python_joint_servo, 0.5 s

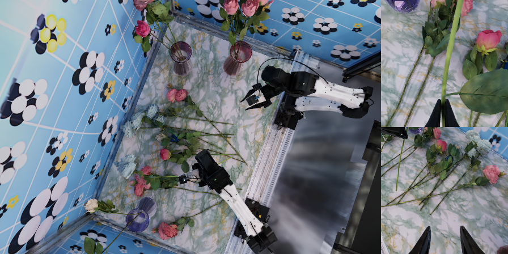R joints 5 55 56 -52 -32 -33, 242 -193 235, 49 58 -65, 77 -64 1, 35. L joints -33 98 81 -60 -28 -64, 340 173 142, 41 30 -86, 56 -83 -2, 4. Camera 405 40 1210, 2 -6 -100, -93 -36 0
right.servo_j([0.093, 0.957, 0.984, -0.900, -0.563, -0.582])
right.gripper.move(0.035)
left.servo_j([-0.584, 1.718, 1.410, -1.056, -0.493, -1.125])
left.gripper.move(0.004)

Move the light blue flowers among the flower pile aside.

right.gripper.move(0.036)
left.servo_j([-0.295, 1.575, 1.121, -0.682, -0.071, -0.594])
left.gripper.move(0.000)
